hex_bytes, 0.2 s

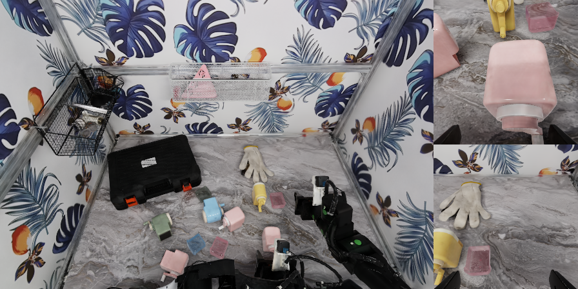R 310 694 401, -2 45 89, 100 -1 2, 79. L 179 824 249, -6 51 86, 99 12 0, 78. Camera 872, 0 74 67, 100 0 0

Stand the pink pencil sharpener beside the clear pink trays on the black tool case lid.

8008008008008008002278098108827F28097FB25F
